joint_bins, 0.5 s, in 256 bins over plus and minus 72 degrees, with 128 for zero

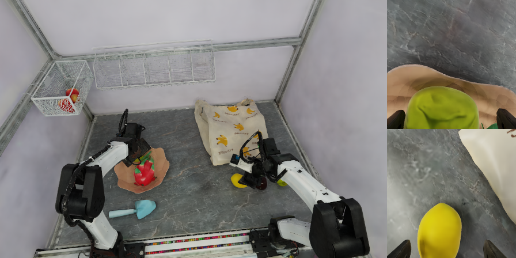R joints 4 70 41 -41 -23 -56, 243 -221 80, 28 42 -87, 89 -46 6, 72. L joints -12 101 68 -32 -13 -48, 407 255 71, 43 13 -89, 58 -80 17, 89. Camera -121 3 873, 63 -3 -78, -9 -100 -3

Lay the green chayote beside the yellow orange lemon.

127 128 133 122 128 126 190 128 128 128 128 129 129 178
